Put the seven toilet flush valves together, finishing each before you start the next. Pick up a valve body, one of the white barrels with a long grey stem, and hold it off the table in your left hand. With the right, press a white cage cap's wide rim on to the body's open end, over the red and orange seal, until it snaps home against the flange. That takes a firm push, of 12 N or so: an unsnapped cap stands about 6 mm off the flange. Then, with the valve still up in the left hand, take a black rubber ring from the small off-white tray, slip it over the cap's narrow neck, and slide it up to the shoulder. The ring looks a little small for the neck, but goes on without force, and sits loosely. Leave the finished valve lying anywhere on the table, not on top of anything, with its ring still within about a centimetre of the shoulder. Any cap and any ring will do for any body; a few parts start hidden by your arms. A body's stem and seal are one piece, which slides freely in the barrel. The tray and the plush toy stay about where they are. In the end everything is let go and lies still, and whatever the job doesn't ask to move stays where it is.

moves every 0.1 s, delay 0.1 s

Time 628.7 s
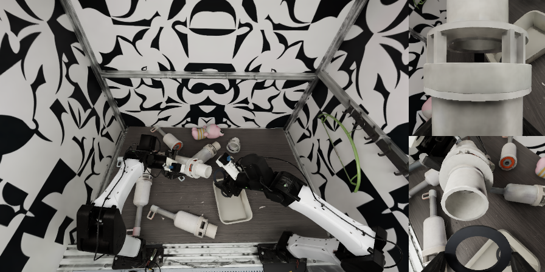C549 R524658331438567541557503582064 L490670351588546515482560422072

R480481504507495508500
R482481504506495508500
R483481503506496508500
R484483503506496507500
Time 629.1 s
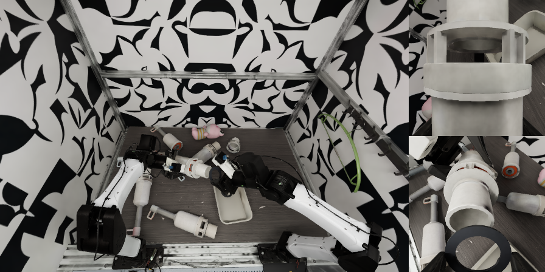C549 R520657333435564541555502584064 L490670351588546515482560422072

R486483502505496507500
R488483501505497507500
R490483500504497506500
R492483499504498506500
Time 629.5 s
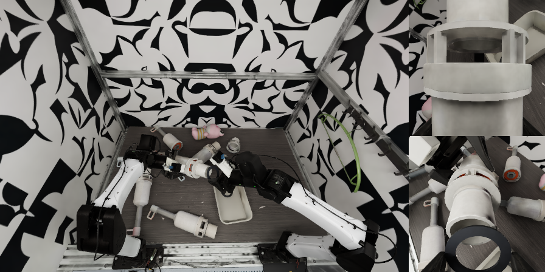C549 R518657334434562541553501585064 L490670351588546515482560422072

R493484498503498506500
R493484498504498506500
R493484498503498506500
R494485498503498505500
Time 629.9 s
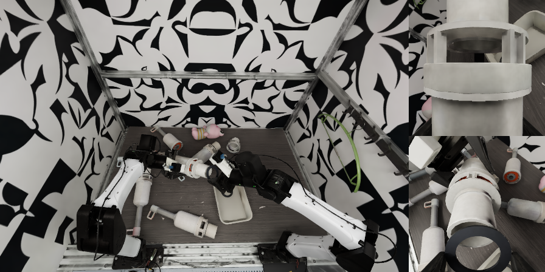C549 R517656334433561541553501585064 L490670351588546515482560422072

R497488499502499504500
R499490499502499503500
R500492499
R500493499
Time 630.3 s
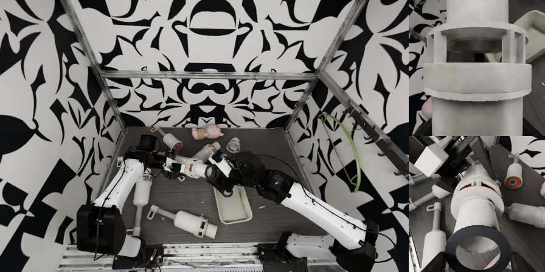C549 R516655334430559541552501586064 L490670351588546515482560422072

R501494500
R501495500
R501497500
hold
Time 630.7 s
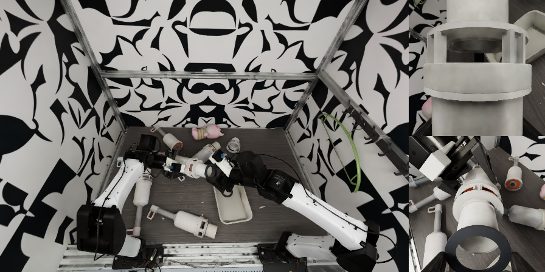C549 R515653334429557541551501586064 L490670351588546515482560422072

hold
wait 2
R500501500500500499490 L503499499
L505497497
L507496496
